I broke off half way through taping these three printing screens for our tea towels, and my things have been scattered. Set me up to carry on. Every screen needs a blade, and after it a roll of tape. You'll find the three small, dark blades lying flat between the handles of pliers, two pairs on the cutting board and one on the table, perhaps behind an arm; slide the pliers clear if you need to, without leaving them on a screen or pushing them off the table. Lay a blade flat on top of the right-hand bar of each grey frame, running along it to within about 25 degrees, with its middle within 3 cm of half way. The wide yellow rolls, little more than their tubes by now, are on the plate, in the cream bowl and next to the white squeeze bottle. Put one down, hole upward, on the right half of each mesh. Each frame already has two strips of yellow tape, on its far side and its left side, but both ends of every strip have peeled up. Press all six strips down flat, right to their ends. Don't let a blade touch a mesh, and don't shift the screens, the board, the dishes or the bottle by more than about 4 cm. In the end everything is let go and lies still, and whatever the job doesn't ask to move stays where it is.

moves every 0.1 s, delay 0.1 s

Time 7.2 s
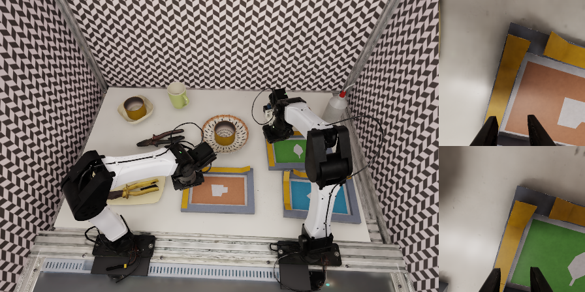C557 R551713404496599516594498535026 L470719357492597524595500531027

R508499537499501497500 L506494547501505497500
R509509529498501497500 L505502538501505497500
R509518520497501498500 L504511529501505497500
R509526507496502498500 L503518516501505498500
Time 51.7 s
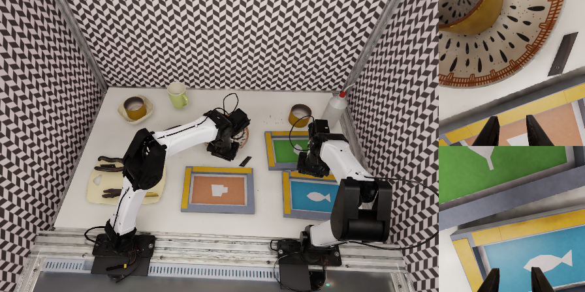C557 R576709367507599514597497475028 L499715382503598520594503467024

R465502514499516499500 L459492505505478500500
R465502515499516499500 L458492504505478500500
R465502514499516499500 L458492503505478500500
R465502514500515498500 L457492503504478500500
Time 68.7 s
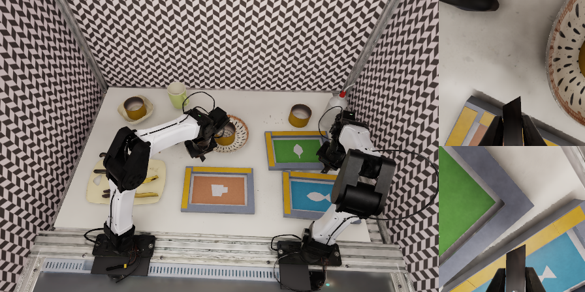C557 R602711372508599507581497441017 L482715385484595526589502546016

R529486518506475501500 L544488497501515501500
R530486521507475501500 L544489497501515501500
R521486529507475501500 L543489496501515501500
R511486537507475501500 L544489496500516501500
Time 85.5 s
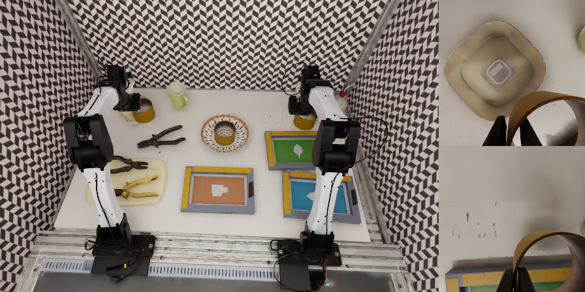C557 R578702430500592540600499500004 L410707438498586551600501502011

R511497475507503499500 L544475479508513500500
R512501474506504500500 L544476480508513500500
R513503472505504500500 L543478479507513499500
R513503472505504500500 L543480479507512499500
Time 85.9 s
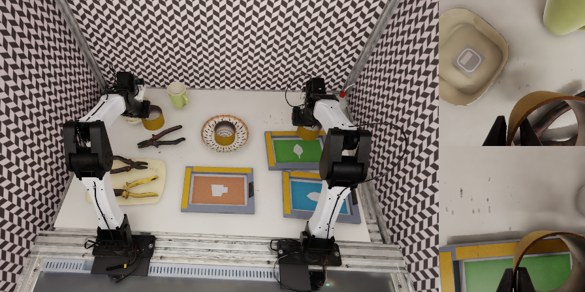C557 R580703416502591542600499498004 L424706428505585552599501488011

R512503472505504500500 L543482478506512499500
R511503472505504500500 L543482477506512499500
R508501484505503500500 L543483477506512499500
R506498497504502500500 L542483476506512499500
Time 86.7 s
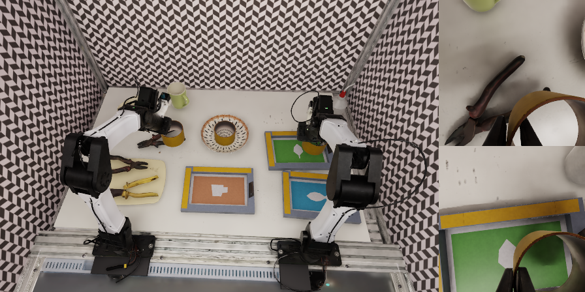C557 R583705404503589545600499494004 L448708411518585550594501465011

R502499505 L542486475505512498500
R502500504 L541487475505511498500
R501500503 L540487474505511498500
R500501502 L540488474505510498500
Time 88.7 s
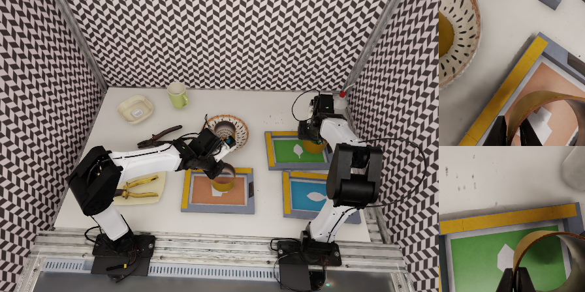C557 R583704405504589546600499493004 L501712371543584533560501420011

L519490495503501497500
L516489497503500497500
L515489498503500497500
L514489498502500497500
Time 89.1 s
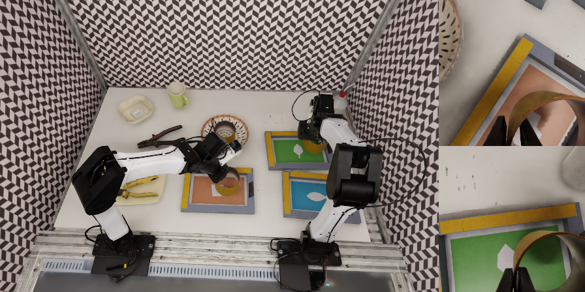C557 R584704405504589546600499493004 L504712368544584532557501418011

L515489498502500497500
L515489498502500497500
L513489499502500497500
L510489501502499497500
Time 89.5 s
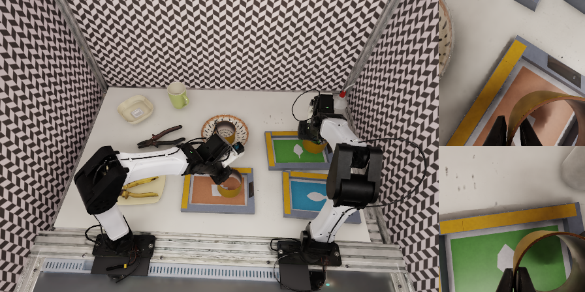C557 R584704405504589546600499493004 L507713366545584531556501417011

L508488502502499497500
L508488503502499497500
L508488503503499497500
L508488502502499497500
L506490502502499497500
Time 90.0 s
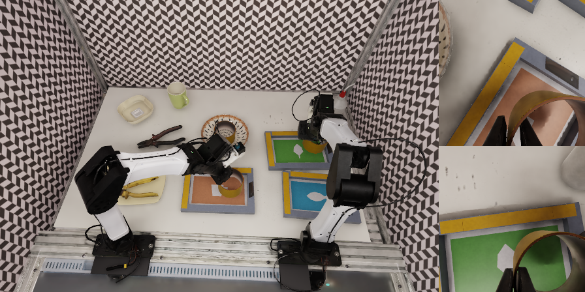C557 R584704405504589546600499493004 L508712366546583531556501417011

L504493501
L501496501
L501497500
L500497500
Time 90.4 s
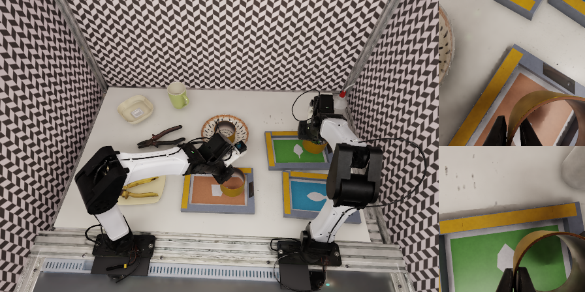C557 R584704405504589546600499493004 L509711367546583532556500417011

L500497500
L500498500
L500498500
L500498500
L499498500
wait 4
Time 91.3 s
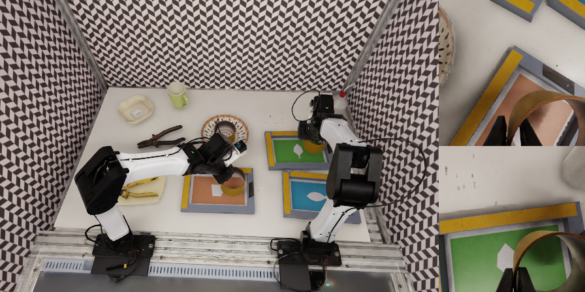C557 R584705405504589546600499493004 L509710367547582533556500417011

hold
hold
hold
R498504494 L500508500
R497508489 L501514500
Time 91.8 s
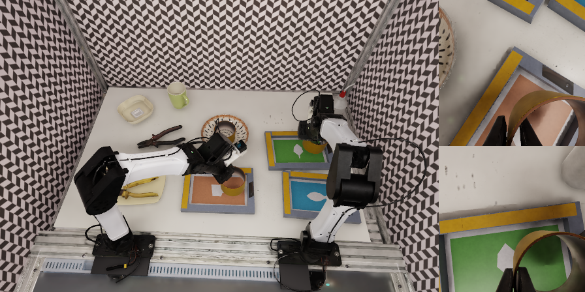C557 R583705405504589546600499493004 L509710367547582533556500417011

R497513490 L502521500
R497510497 L502527500
R498502505505500499500 L502531500
R498499508506500499500 L501533500498500503500
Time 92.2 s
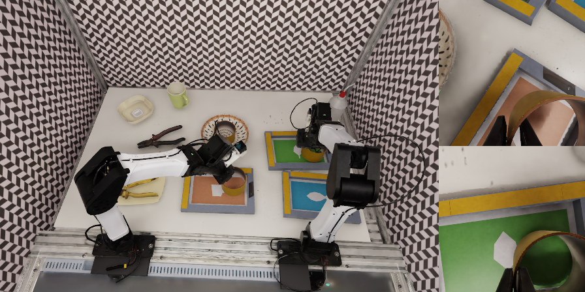C557 R583712400503591542600499493004 L510712367549580534556500417011

R499502505504500499500 L500534499498500503500
R499504503 L500533498498500503500
R499504502 L499530498
R499504500 L499527498
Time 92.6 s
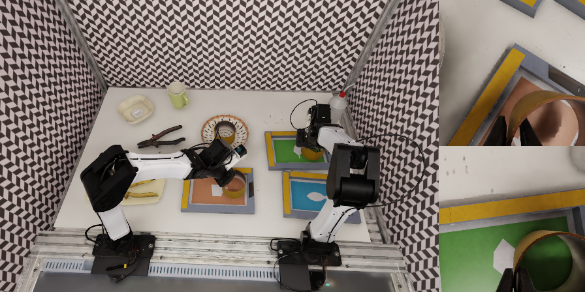C557 R583712402504589546600499493004 L510718367548581534556500417011

R499502499500501500514 L499525498
R499501499499501500512 L499525498
R498500499499501500524 L498524498498500503500
R498498499499501500516 L497522497498500503500
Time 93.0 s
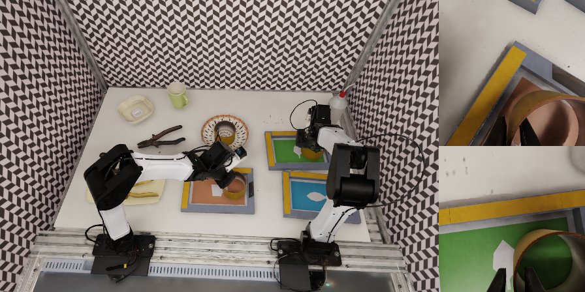C557 R583713402504588547600499493022 L511721368549580534556500417011

R499489499499501500509 L497517497498500503514
R499479499 L497515497498500503506
R499469500 L497514497498500503518
R499461501 L496513496498500504512
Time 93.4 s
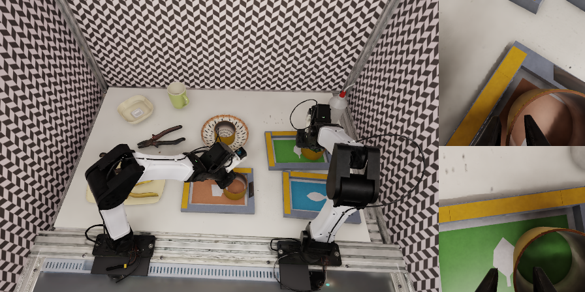C557 R583712402504589545600499493031 L511721368550580534556500417022

R498458500 L496505496498500504509
R498457497 L496496496497500504500
R484463497500497500500 L496487496497500504500
R470469496499494499500 L498478498498500503500
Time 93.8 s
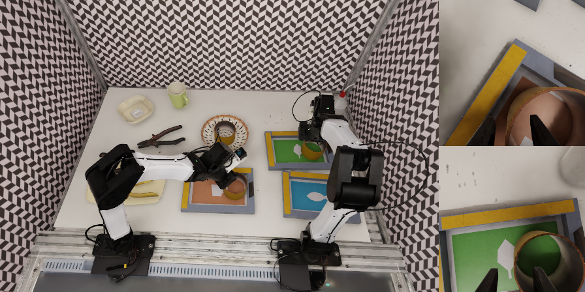C557 R583701404504589546600499493031 L511720367548581533556501417031

R470478495499494499500 L498482498
R464484495499492499500 L496487496498500503500
R464488496499493499500 L494493495497500504500
R458488499500491499500 L495491495497500504500
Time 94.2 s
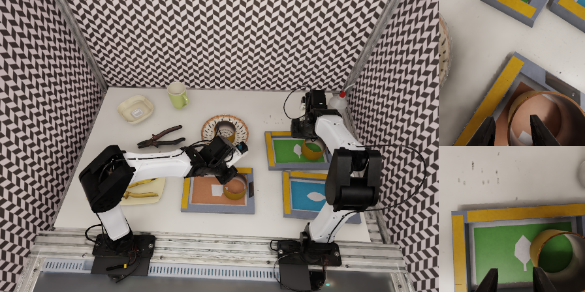C557 R574699403500590544600499501031 L511713368549580534556501417031

R452488501500490500500 L491486496498500503500
R453491501500490500500 L487483496
R455495501499491499500 L481484496498500503500
R455500500498491499500 L471490495498500503513
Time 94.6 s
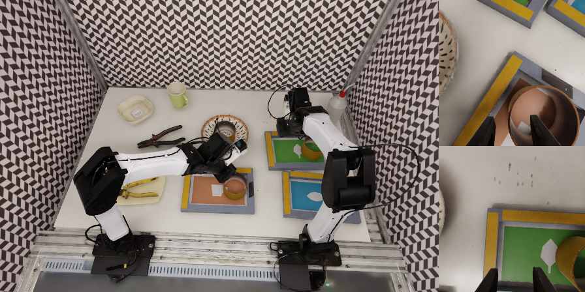C557 R559697404495589544599499514031 L510708367549580534556500417031

R454501500497490498500 L462497495498500503513
R454500500497490499500 L453503495498500504507
R454499501498490499500 L450509492496502505510
R454500500498490499500 L452510490496503505509
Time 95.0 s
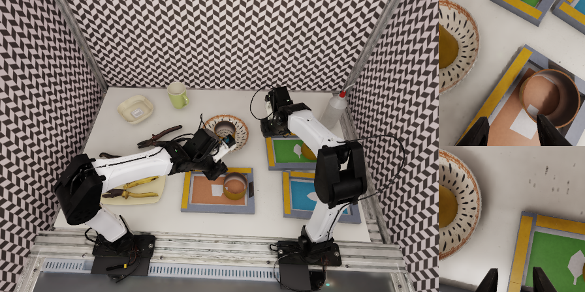C557 R544698405490590542596499526031 L499702368549579537559501419046

R454500499497490498500 L454510489496504505505
R454500499497490498500 L455509488495504504510
R454500498497490498500 L455509488495504504510
R455501497497490498500 L455510487495505504505
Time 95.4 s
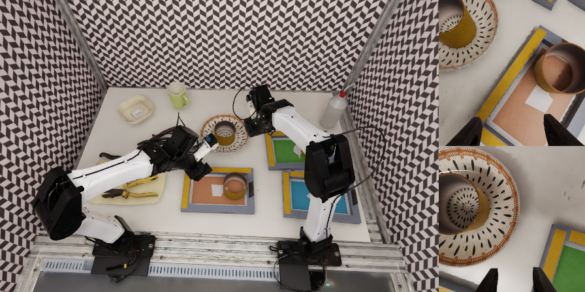C557 R527699406485591539592499539031 L483700368548579539560502420061

R454502497497490498500 L455511485495505504509
R454502497497489498500 L456511485494506504509
R454502496497489498500 L457510484494506503506
R454502496497489498500 L458510484494506503510
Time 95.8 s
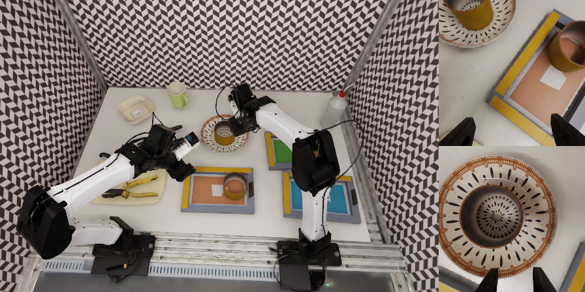C557 R515699407482592536588499548031 L470699368547579540561504421070

R454502495497488498500 L460511482493506503510
R457503494496488498500 L464511482493507502505
R468503493496490498500 L475512482493507502500
R482503492497494498500 L480512481493508501509
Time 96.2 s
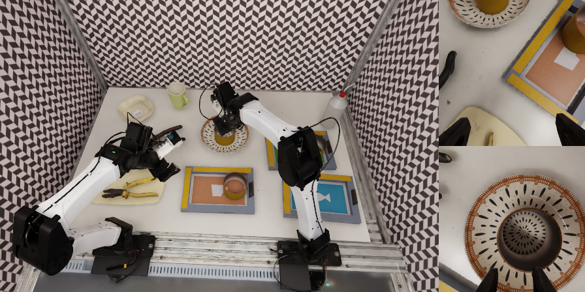C557 R501700409479592533583499556031 L457698369546579541562505422079

R493502491497496498500 L483512482493507500509
R497501492498497498500 L482511484493506500506
R496500493498497498500 L486511485493506500500
R496500494498498499500 L491510485493506499500
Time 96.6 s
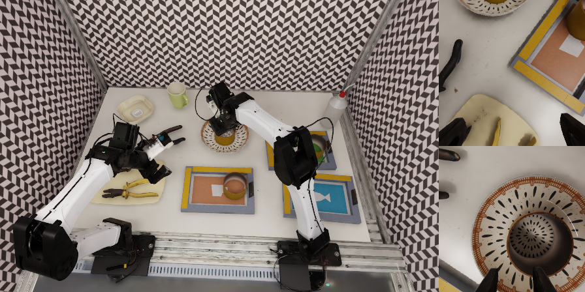C557 R499701408479592532581499558031 L449698367545580540560506421087

R496500494 L493509486493505499500
R496500495 L494507487494505499500
R496501497 L494506488494504498500
R497501498 L494505489495504498500
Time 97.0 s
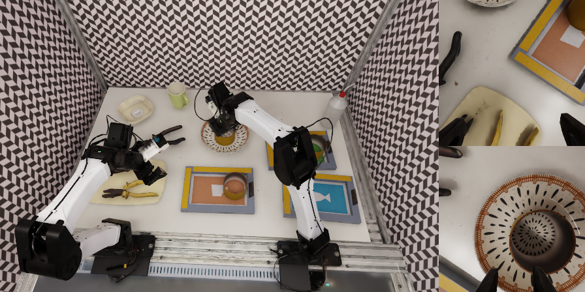C557 R498700407479593530580499560031 L446699366545581538559505420087

L496505490495504498500
L500504491495504498500
L502504491495504497500
L503504492495503497500
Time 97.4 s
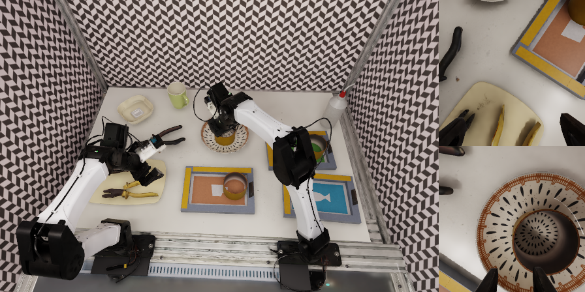C557 R498701407479593529580499560031 L444699366545581537558505419087

L503504493495502497500
L503504493495502497500
L503504493495502498500
L502503494496502498500
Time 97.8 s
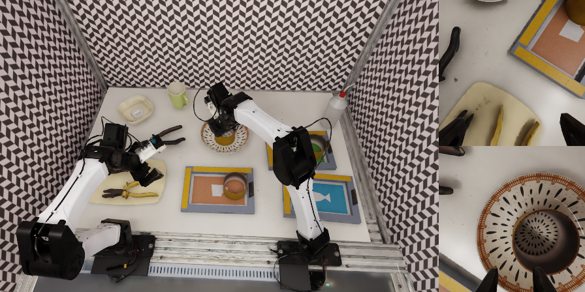C557 R498701407479593529580499560031 L444699365546581536558503418087

L502503496497502499500
L501502498
hold
hold
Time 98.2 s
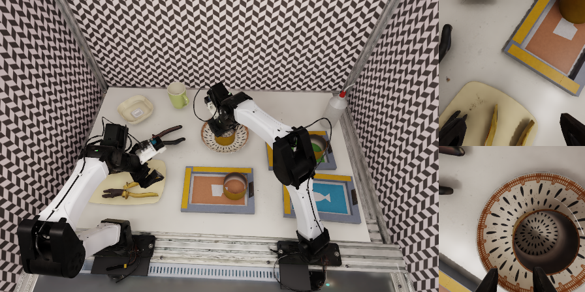C557 R498701407479593529580499560031 L445700363548582533556500417087

hold
hold
R496507506
R492513512
R490520515
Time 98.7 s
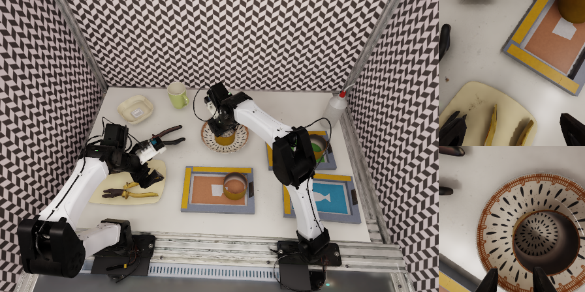C557 R497702408479593529580499560031 L445700363548582533556500417087

R490523514
R493522511
R493519511
R493517511
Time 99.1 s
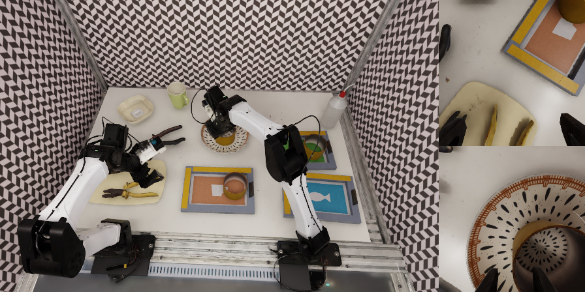C557 R495710410480594528580499560031 L445700363548582533556500417087

R493519510
R495518507
R498518505
R499514502501500500494
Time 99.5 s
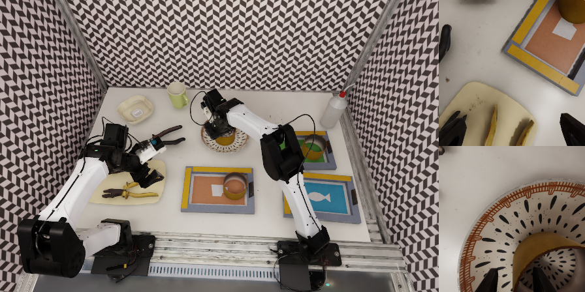C557 R493715413479593530580499560031 L445700363548582533556500417087

R501513500500500500494
R501511500500500500488
R502509499500500500488
R502507499499500499488
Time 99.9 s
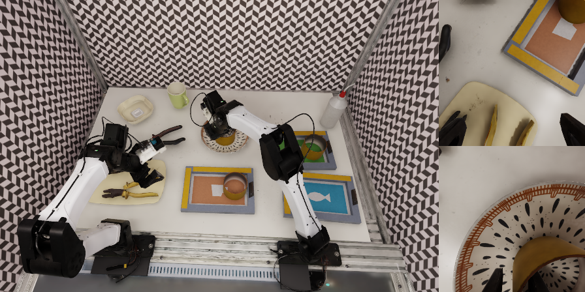C557 R493716414478593530580499560019 L445700363548582533556500417087

R502505498499500499491
R502504499499500499493
R502503499499500499495
R502502499499500499495
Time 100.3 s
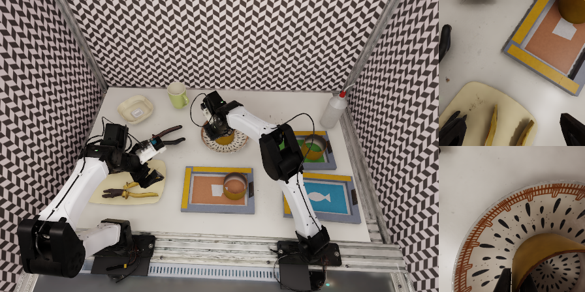C557 R493717414478593530580499560007 L445700363548582533556500417087

R502502499499500499495
R502492499499500499495
R502483499499500499504
R502472499
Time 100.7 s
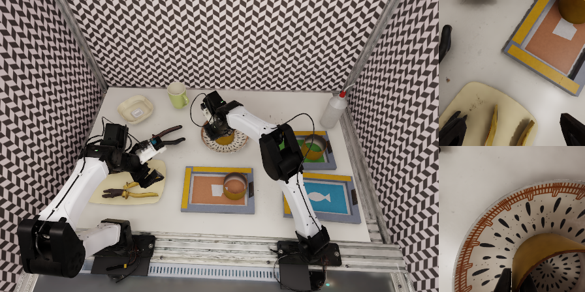C557 R493716413478593529580500560007 L445700364548581533556500417087

R502465499
R503462498
R504462497
R507461495
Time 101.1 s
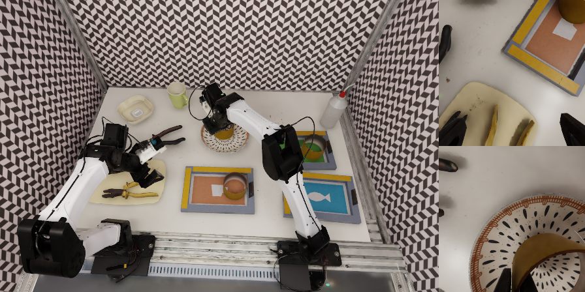C557 R492706414478593531580500560007 L445700364548581533556500417087

R510463493
R525477485497505497500
R537488479497509497500
R544493476498511498500
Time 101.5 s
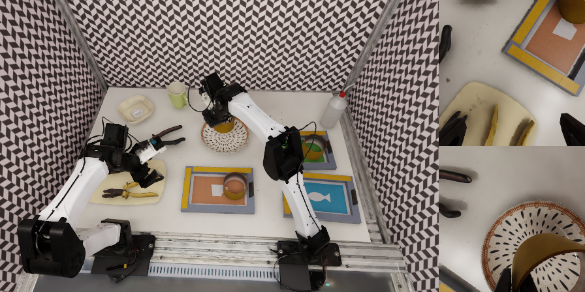C557 R493698412478593529580500560007 L445700364548581533556500417087

R545479482503514501500
R543468492509516504500
R542468494510516504500
R543474492509517503500
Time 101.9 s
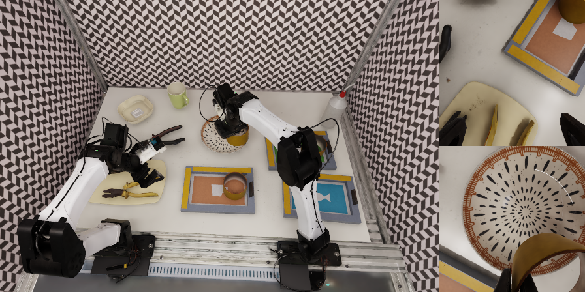C557 R506700402484596525586500552007 L445700364548582533556501417087

R543480490507517503500
R544483489506516502500
R545484489506516502500
R545485489507517502500
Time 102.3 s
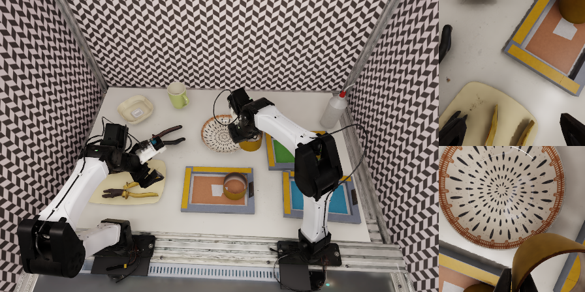C557 R519699396488595528592500540007 L445700364548582533556501417087

R544486488507516501500
R544488487507516501500
R545490487507516501500
R545491487506516501500
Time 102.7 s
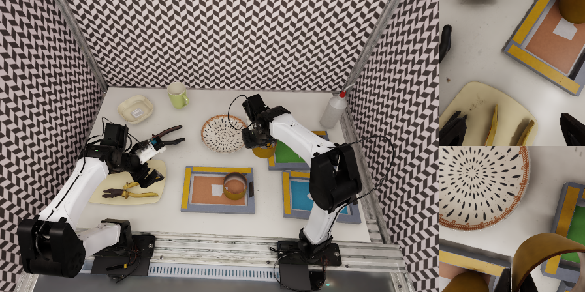C557 R533699389492595531597500526007 L445700364548582533556501417087

R545492486506517500500
R545493486506516500500
R544494485506516500500
R545495484505516500500
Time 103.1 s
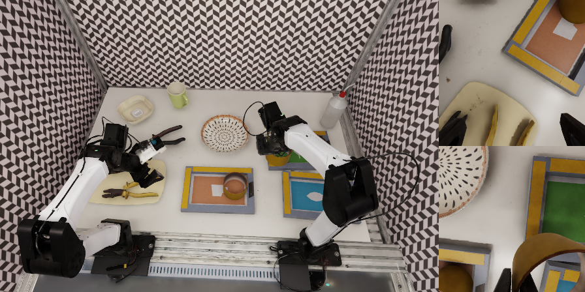C557 R544700383496595532599500514007 L445700364548582533556501417087

R545495484505516499500
R544496484505515499500
R545497483505515499500
R546498483505515499500
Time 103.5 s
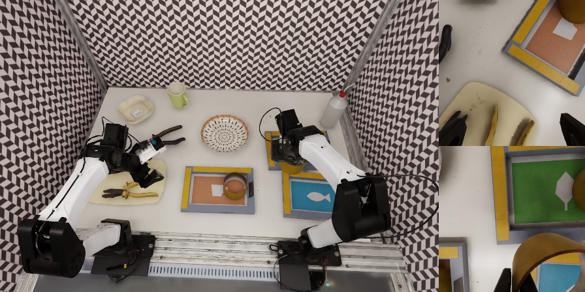C557 R556701377500594533600500500007 L445700364548582533556501417087

R545498483505515499500
R544499482504514498500
R543499481504514498500
R542500481504513498500
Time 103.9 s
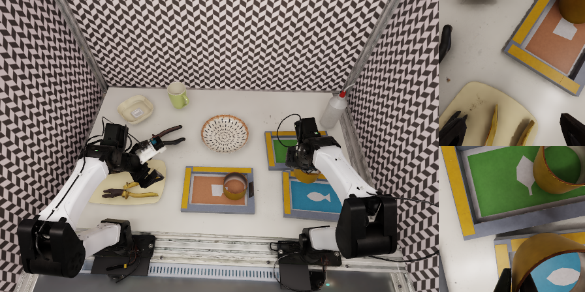C557 R570702371505594534599500484007 L445700364548582533556501417087

R542501480503512498500
R541501481503511498500
R538501482503510499500
R526500487503506499500
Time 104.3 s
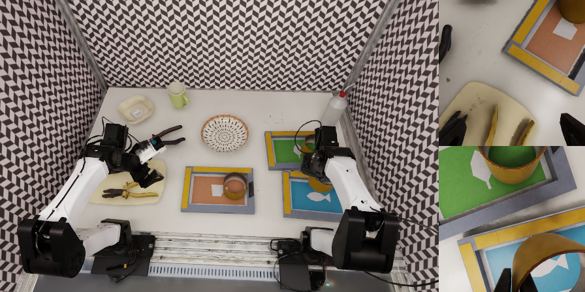C557 R583704364511594533595499469007 L445700364548582533556501417087

R521499489503504499500
R518499491503504499500
R519499491503504499500
R518498492503504498500
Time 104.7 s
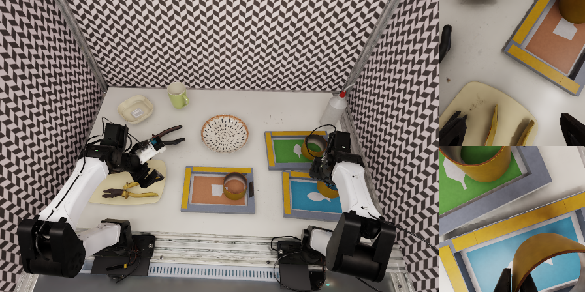C557 R590705360513594532593500463007 L445700364548582533556501417087

R514498493503503498500
R511498494503502498500
R510498494503502498500
R511498495503502498500
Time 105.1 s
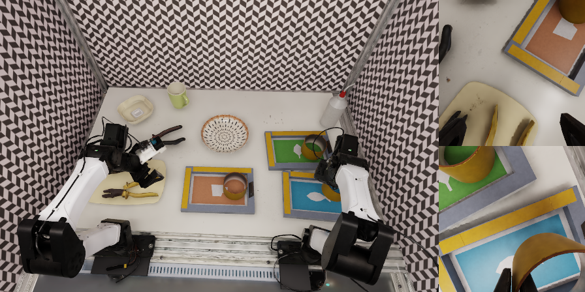C557 R594705358514594531591500459007 L445700364548582533556501417087

R511498495503503498500
R510497495503503498500
R507497497503502498500
R505496498503501498500
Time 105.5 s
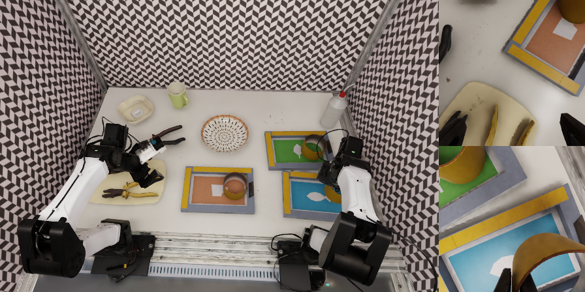C557 R596706357515594531590500457007 L445700364548582533556501417087

R503497498
R503497498
R503497498
R504496499
R503497499
